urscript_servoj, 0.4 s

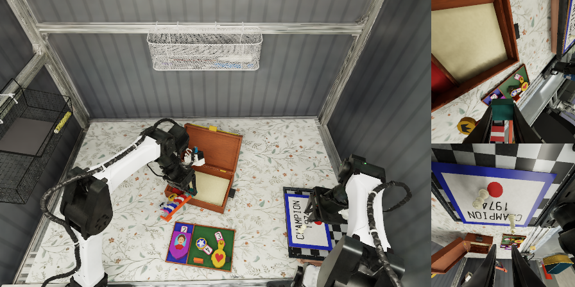R joints -27 75 64 -84 -17 65, 186 -340 154, 4 31 -95, -100 4 -3, 26. L joints -31 116 100 -74 30 5, 289 32 130, -26 -42 -87, -53 -69 49, 31. Camera -122 -49 882, 63 -1 -77, -2 -100 0
servoj([-0.4704, 1.3161, 1.1132, -1.4623, -0.2949, 1.1399]) # right
rq_move(185) # right
servoj([-0.5392, 2.0198, 1.7480, -1.2909, 0.5185, 0.0894]) # left
rq_move(171) # left

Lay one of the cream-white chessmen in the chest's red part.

servoj([-0.4814, 1.3133, 1.1114, -1.5174, -0.3030, 1.0893]) # right
servoj([-0.6097, 2.1467, 1.9768, -1.4072, 0.4250, 0.3808]) # left
rq_move(255) # left
